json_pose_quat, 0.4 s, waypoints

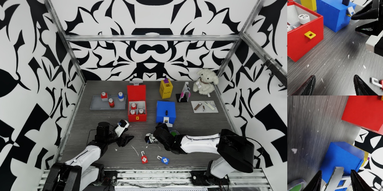R 274 -50 73, 82 11 -56, 50 34 80, 47. L 232 150 73, 45 -76 -47, -80 -58 16, 64. Camera -128 72 892, 63 -1 -78, -1 -100 1
{"right": {"position": [0.274, -0.050, 0.073], "rotation": [0.353, 0.487, 0.738, 0.306], "gripper": 0.047}, "left": {"position": [0.232, 0.150, 0.073], "rotation": [0.292, 0.781, -0.356, 0.422], "gripper": 0.064}}

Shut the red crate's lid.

{"right": {"position": [0.262, -0.060, 0.082], "rotation": [0.363, 0.502, 0.726, 0.298]}, "left": {"rotation": [0.290, 0.781, -0.355, 0.425]}}
